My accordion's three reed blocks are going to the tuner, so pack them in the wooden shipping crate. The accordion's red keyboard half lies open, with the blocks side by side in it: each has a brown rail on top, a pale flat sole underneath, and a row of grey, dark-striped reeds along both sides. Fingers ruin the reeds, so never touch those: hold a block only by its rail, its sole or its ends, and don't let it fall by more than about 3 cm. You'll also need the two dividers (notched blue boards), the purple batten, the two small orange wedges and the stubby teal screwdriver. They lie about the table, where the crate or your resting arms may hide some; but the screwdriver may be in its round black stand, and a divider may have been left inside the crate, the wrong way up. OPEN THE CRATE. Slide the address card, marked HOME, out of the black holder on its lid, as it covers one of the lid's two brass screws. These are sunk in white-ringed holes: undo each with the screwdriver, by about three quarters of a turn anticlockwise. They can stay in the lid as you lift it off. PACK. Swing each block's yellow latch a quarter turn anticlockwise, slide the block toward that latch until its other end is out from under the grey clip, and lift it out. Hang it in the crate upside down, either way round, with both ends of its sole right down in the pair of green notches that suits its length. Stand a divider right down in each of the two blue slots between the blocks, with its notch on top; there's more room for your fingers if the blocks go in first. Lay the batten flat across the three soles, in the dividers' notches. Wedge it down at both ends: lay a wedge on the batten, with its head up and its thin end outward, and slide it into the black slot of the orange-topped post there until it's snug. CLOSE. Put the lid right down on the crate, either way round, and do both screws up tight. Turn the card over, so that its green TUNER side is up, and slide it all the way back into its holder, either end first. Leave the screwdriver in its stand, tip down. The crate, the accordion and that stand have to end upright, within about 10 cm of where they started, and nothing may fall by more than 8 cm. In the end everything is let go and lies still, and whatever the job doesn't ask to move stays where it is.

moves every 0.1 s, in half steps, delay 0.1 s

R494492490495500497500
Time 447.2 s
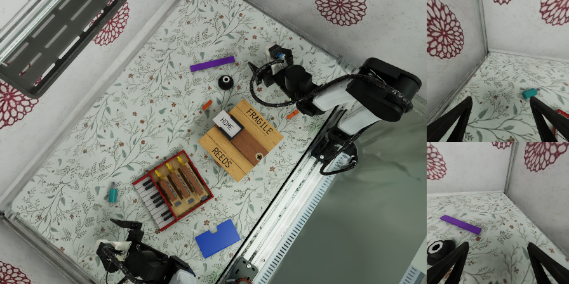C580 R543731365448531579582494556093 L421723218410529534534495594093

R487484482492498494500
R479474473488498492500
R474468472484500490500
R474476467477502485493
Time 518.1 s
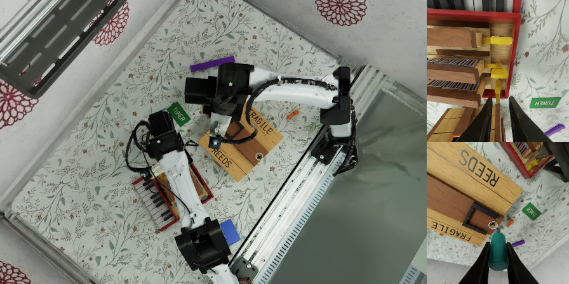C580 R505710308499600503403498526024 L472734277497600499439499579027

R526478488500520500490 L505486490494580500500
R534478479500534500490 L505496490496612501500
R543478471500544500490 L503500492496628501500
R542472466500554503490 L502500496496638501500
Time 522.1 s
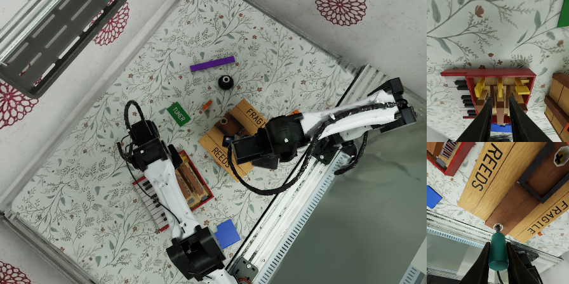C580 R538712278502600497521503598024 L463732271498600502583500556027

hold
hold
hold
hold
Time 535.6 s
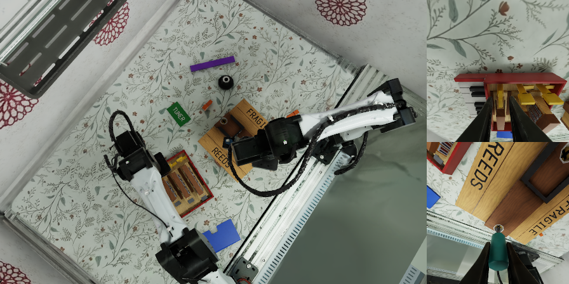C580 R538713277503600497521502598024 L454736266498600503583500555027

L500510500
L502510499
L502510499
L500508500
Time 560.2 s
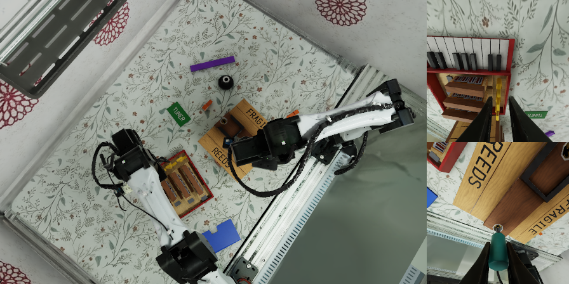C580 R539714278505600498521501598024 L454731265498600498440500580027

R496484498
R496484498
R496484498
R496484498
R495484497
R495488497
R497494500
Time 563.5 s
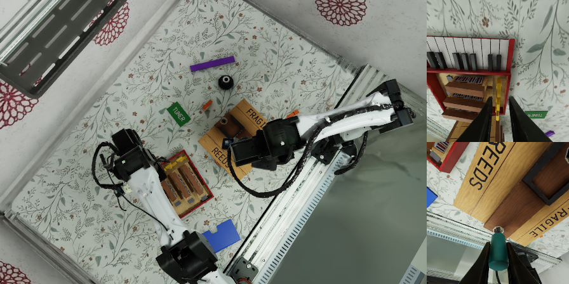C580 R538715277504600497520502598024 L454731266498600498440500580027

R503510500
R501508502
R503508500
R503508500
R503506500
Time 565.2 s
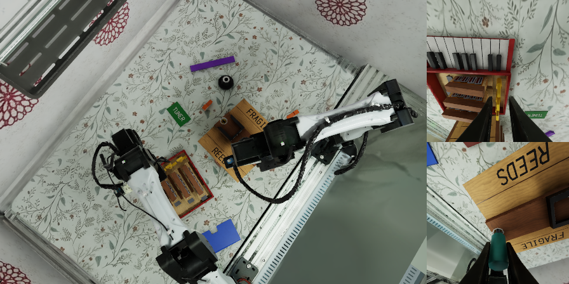C580 R537717279505600499464502593024 L454731266498600498440500580027

R498500501501326502490
R501500502501326502490
R500502500503324500490
R500502500503324500490
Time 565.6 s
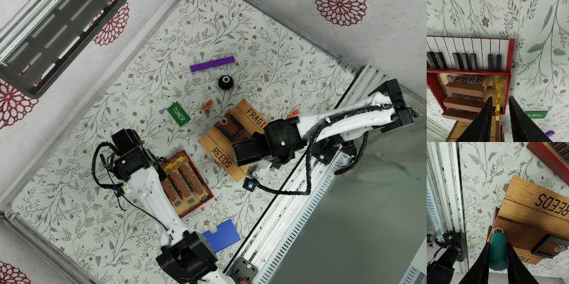C580 R535717279504600503408502539024 L454731266498600498440500580027

R500502500503324500490
R500502503503324500490
R500502503502370499490
R500502503502418499490
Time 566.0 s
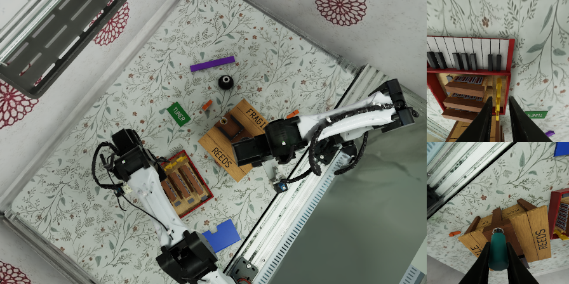C580 R533716278501600504408502461024 L454731266498600498440500580027

R500496500502458499490
R500488500502480499490
R500482500502490499490
R500474500502496499490
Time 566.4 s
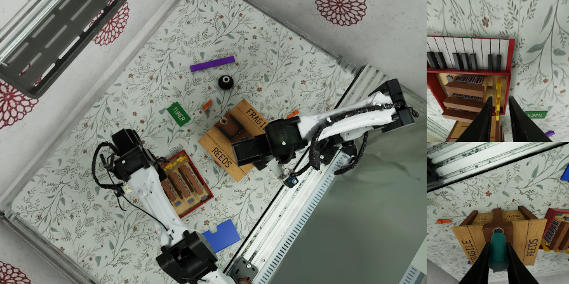C580 R532716277500600504419502441024 L454731266498600498440500580027

R502470499502500499490
R503472500
R506480500502548496490
R510488502500592494490
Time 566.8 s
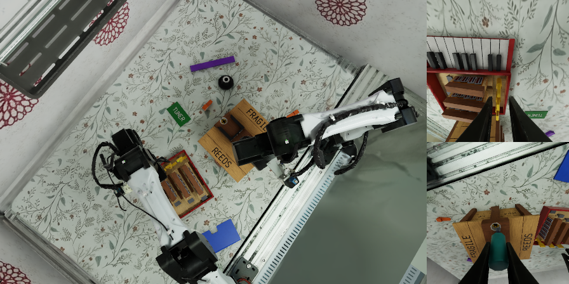C580 R531713277497600504418500443024 L454731266497600498440500580027

R511494504501630492490
R510494502499648493490
R510496502499658493490
R507494502499662493490
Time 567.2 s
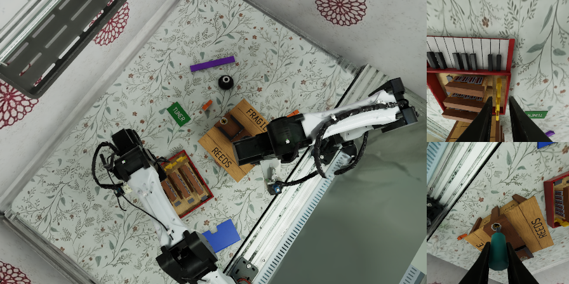C580 R533712278500600503400501496024 L454731266497600498440500580027

R507494502500664494490
R506494500500666494490
R503494500499666496490
R503494500499666496490
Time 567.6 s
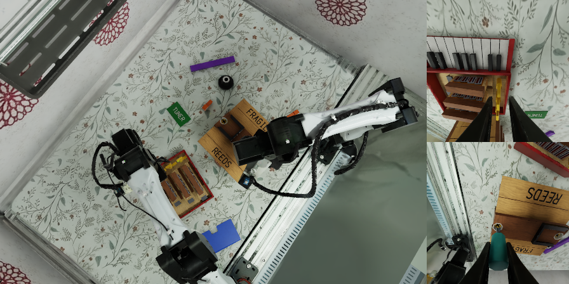C580 R536712279503600501427502568024 L454731266497600498440500580027

R500494500499666496490
R502494499499666496490
R500494500499666496490
R500494500500666497490
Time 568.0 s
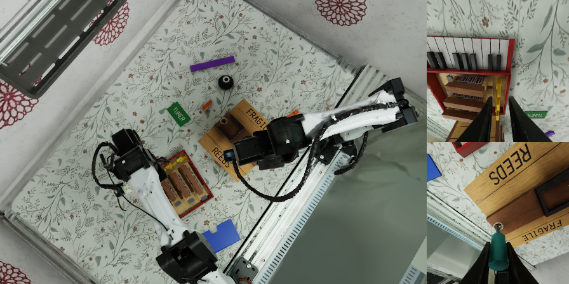C580 R538712278503600498497502600023 L454731266497600498440500580027

R499494498500668497490
R499494498499668498490
R497498500499622498490
R496500501499574498490
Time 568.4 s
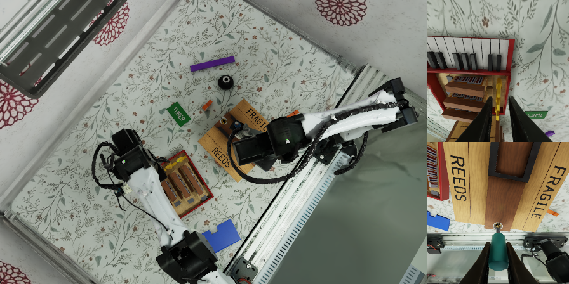C580 R539712276501600496569502573024 L454731266497600498440500580027

R496500501499538498490
R497500500499518498490
R496500498500510500490
hold
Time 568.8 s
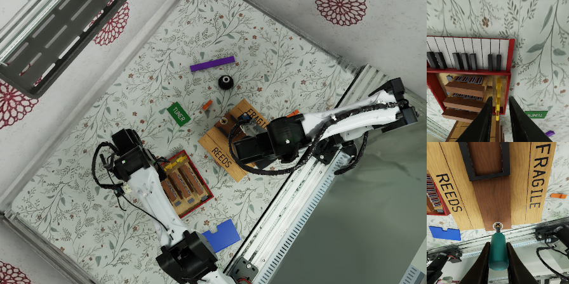C580 R539712275500600496583503556024 L454731266497600498440500580027

hold
hold
hold
hold
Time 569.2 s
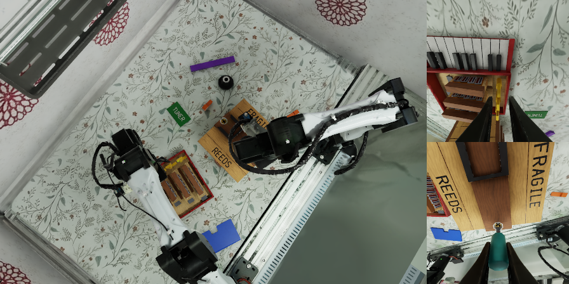C580 R539712275500600495584503554024 L454731266497600498440500580027

hold
R497502500502498499490
R497504500502496499490
R497506503500494497490
R497506503502492499490
R498508501500492500490
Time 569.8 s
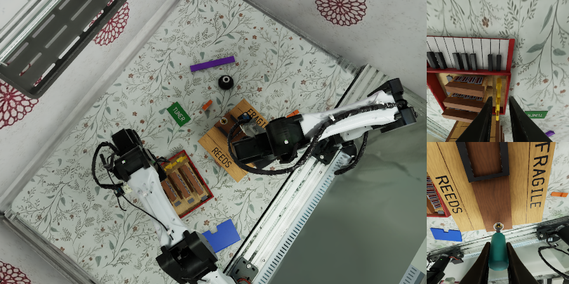C580 R538713275500600496584502554024 L454731266497600498440500580027

R498508501500494500490
R498510501
R501512502
R504512502
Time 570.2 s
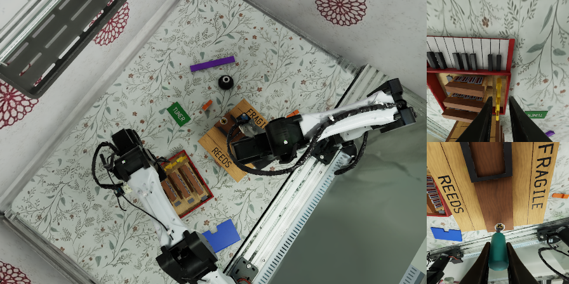C580 R538713275499600495583503555024 L454731266497600498440500580027

R505514503500500497490
R508516503
R508516503502502496490
R508514503500504497490
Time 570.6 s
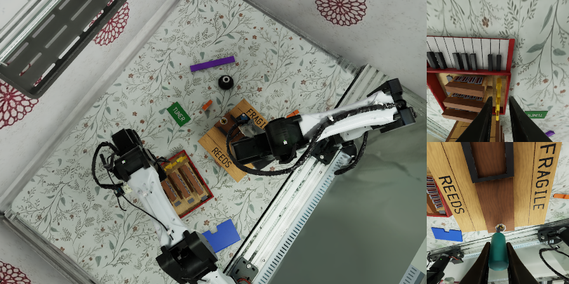C580 R537713274499600495583504555024 L454731266497600498440500580027

R505514503
R505514503500498497490
R507514502500492497490
R505514503500486497490
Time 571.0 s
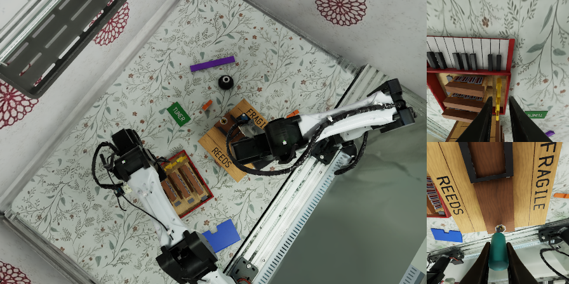C580 R537714274499600495584503554024 L454731266497600498440500580027

R505514503500482497490
R504514502500490497490
R505516503500502497490
R504516502
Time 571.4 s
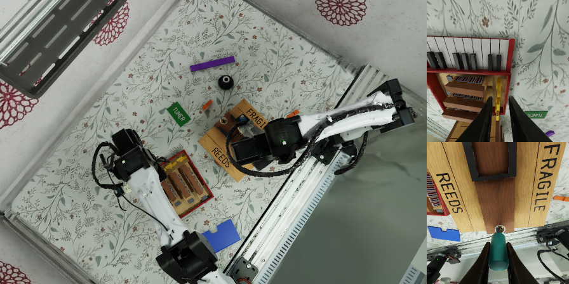C580 R538714275500600495581503558024 L454731266497600498440500580027

R504514502
R504512502
R504512502
R504512502
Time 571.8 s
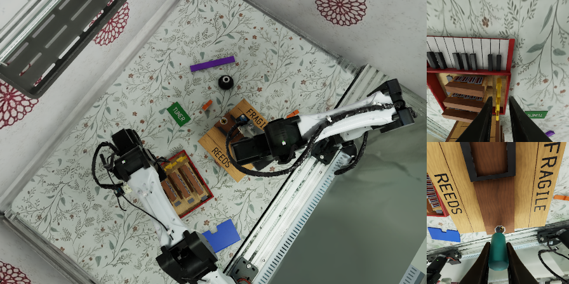C580 R538715275500600495582503557024 L454731266497600498440500580027

R504512502
R504508502
R504504502
R504504502
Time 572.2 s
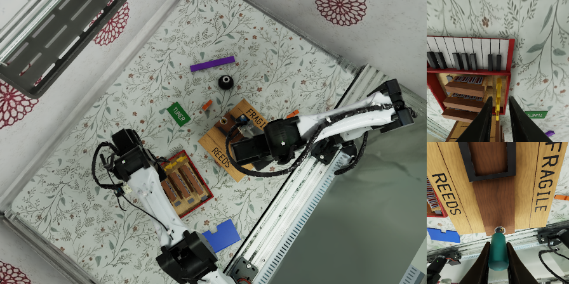C580 R538715275500600495582503557024 L454731266497600498440500580027

R504504502
R504504502
R504504502
R504504502
R504504502
R504504502
R504504502
R504504502
R504500502
R504496502
R504492502
R504490502
R504486502
R504484502
R504480502
R504478502
R504478502
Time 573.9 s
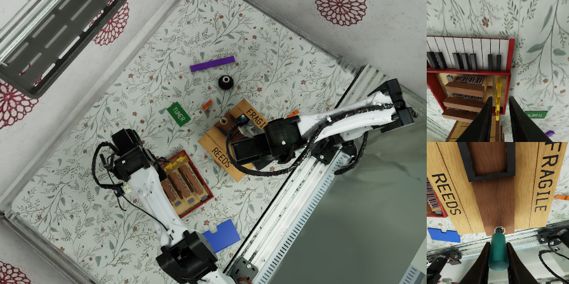C580 R538715275500600495582503556024 L454731266497600498440500580027

R501478502
R497478500
R497478500
R494478500
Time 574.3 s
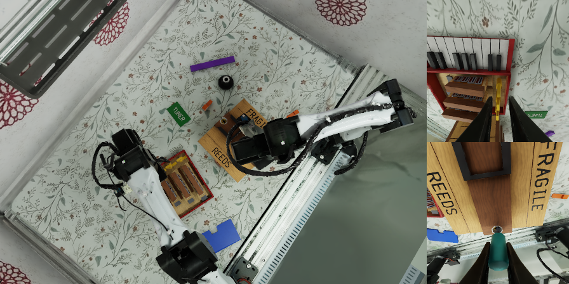C580 R539715275502600496583501556024 L454731266497600498440500580027

R494478500
R494482500
R497490500
hold
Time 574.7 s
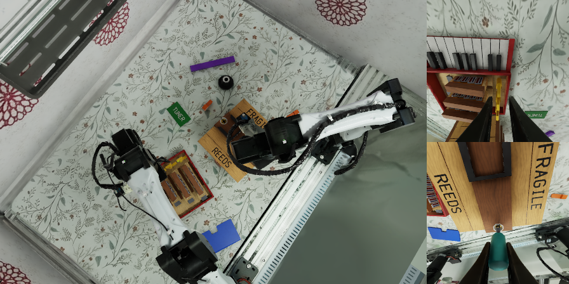C580 R538713275501600495583502556024 L454731266497600498440500580027

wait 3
R497502500
R497504500
R497506500
R497508500
R497510500
R497512500
R499512498
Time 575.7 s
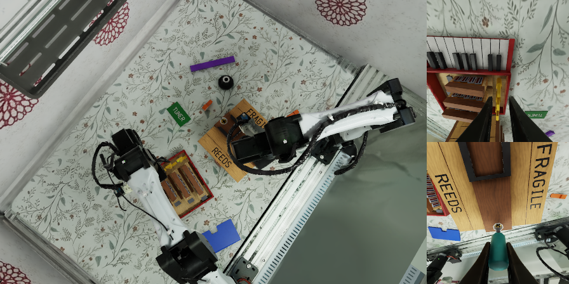C580 R538713275501600495583502556024 L454731266497600498440500580027

R500514500500504500490
R500516500
R501516502500508500490
R501516502500510500490
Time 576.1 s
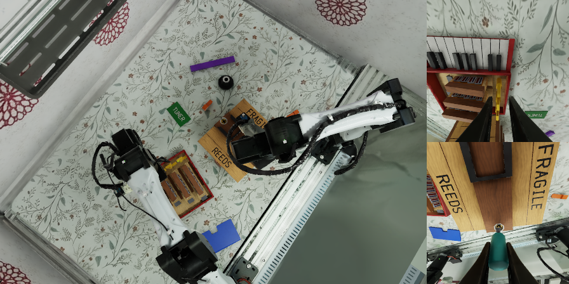C580 R538713275500600495583502556024 L454731266497600498440500580027

R503516500500510500490
R502514499500500500490
R502514499500490500490
R500514500500482500490
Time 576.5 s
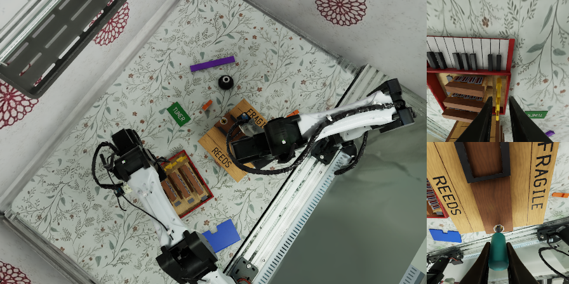C580 R538714275500600495584502554024 L454731266497600498440500580027

R503514500500476500490
R503514500500490500490
R503516500500506500490
R502514499500508500490
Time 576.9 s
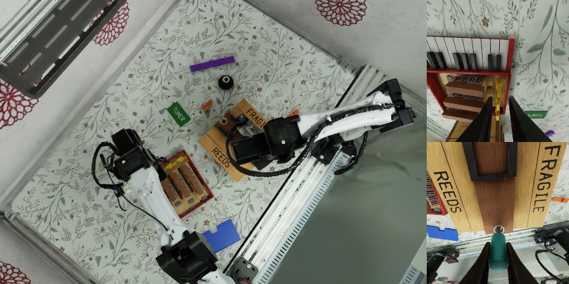C580 R538714275501600495580502560024 L454731266497600498440500580027

R502512499500508500490
R500510500
R503510500
R503510500
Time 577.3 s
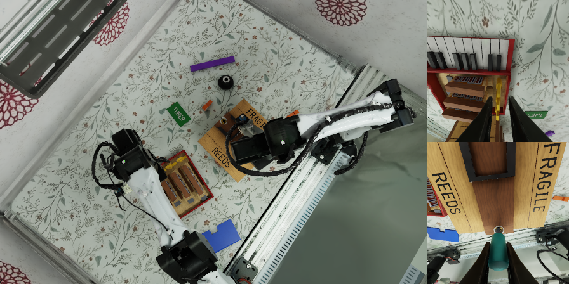C580 R538715275501600495581502558024 L454731266497600498440500580027

R503510500
R502506499
hold
hold
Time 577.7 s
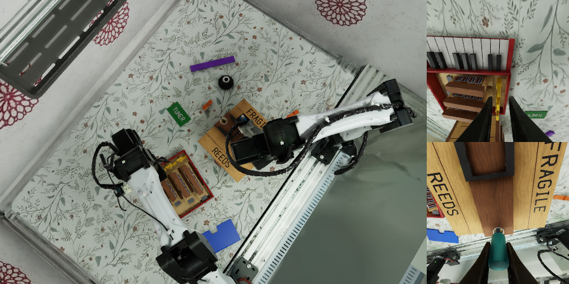C580 R538716275501600495582502557024 L454731266497600498440500580027

hold
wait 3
R500500500
hold
R500500500501454502490
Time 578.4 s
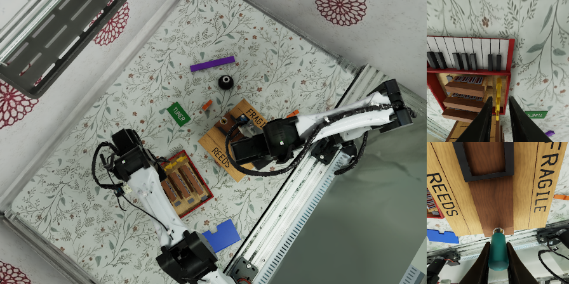C580 R538716275501600495583502556024 L454731266497600498440500580027

R500500500501410502490
R498500501501374502490
R498500501501354502490
R498500501501344502490
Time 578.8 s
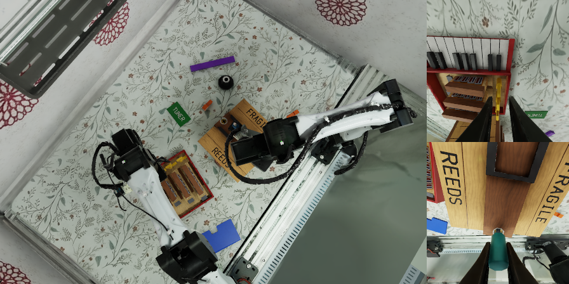C580 R538716276502600496557502582024 L454731266497600498440500580027

R498500501501338502490
R498500501501336502490
R498500501501336502490
R498502501501334502490
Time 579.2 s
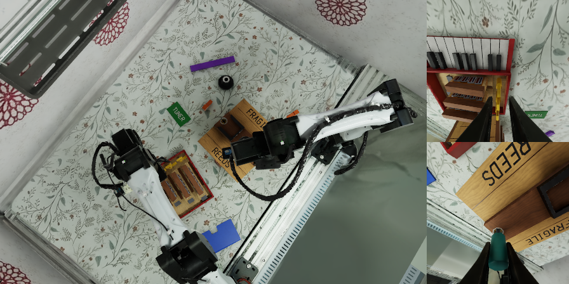C580 R538716278505600498486503599024 L454731266497600498440500580027

R498502501501334502490
R498502501501334502490
R500502503501334502490
R498502504503378500490
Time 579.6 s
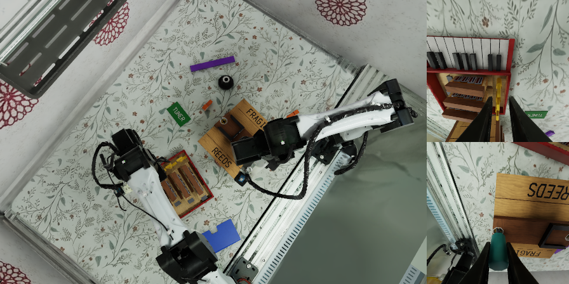C580 R536716279505600501421503561024 L454731266497600498440500580027

R498502504503422500490
R498502501503458500490
R498502501503478500490
R497502503503486500490
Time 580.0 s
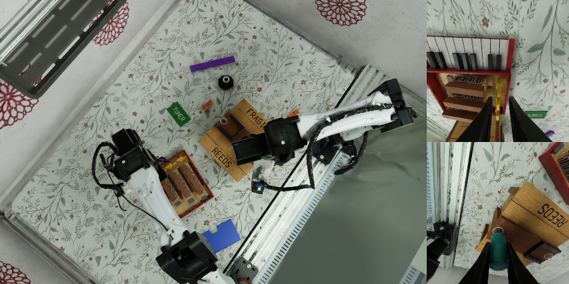C580 R534716279504600502404503527024 L454731266497600498440500580027

R498502504503492500490
R498502504
R498502504
R498502501
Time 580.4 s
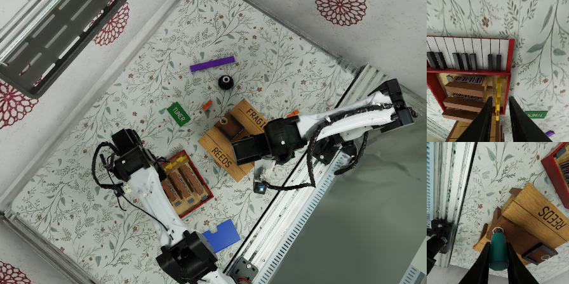C580 R534716279504600503403503522024 L454731266497600498440500580027

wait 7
R498496501
R498490501500506500490
R499484498500508500490
R499478498500510500490
R500466497500508500490
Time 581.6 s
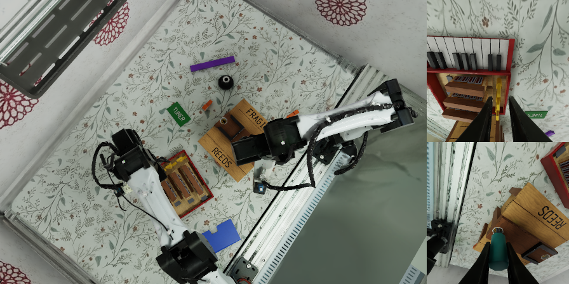C580 R534716279504600503403503523024 L454731266497600498440500580027

R500456497500508500490
R503452497
R510456497
R517472496496502493490
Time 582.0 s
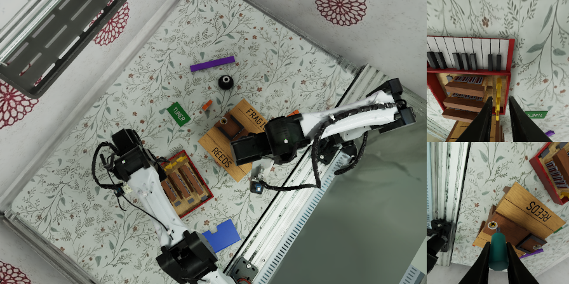C580 R532710280500600505403499526024 L454731266497600498440500580027

R520484496495502491490
R513482512495508494490
R505472530495514497490
R493464553494522502490
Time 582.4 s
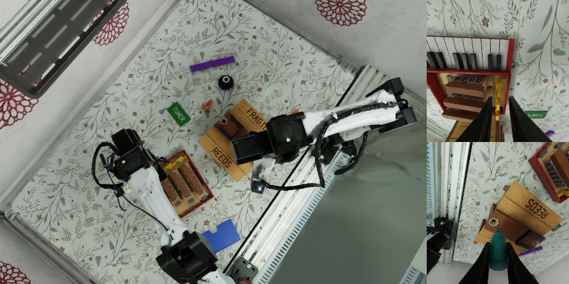C580 R532708281501600505404499527024 L454731266497600498440500580027

R488462569493528504490
R487464574494530505490
R495470549494520502490
R493474548494518502490
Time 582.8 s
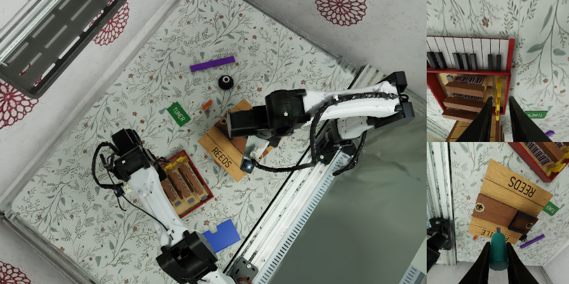C580 R529704293497600505410495543024 L454731266497600498440500580027

R492478555494520502490
R483478570493526504490
R489482554493520501490
R486486551493520501490
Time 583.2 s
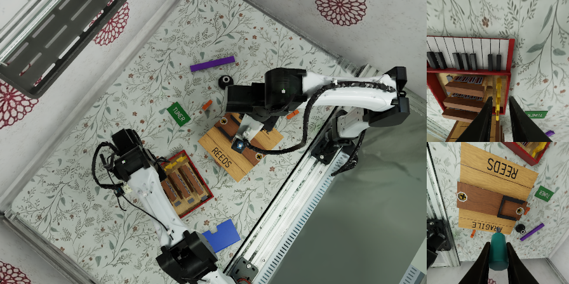C580 R526701304495600506417492555024 L454731266497600498440500580027

R486488554493520501490
R481488567493526504490
R487488553493522504490
R486498549493520504490
